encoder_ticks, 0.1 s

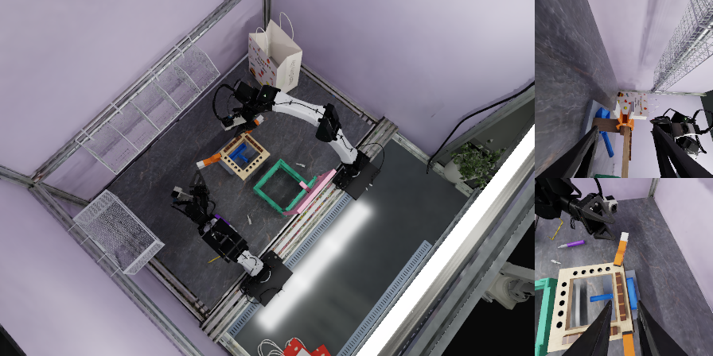R joints 20 126 127 -63 -37 -49, 451 -30 210, 15 70 -70, 98 -20 0, 31. L joints 0 114 42 64 43 -84, 453 186 121, 72 -68 -10, 7 -7 100, 66. Camera -11 290 1498, 18 -20 -96, -74 -67 0
2278,3483,3488,1335,1627,1485,31,2048,3340,2524,2777,2533,1093,66

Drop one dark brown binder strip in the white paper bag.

2271,3575,3633,1159,1656,1342,30,2048,3340,2524,2777,2533,1093,66
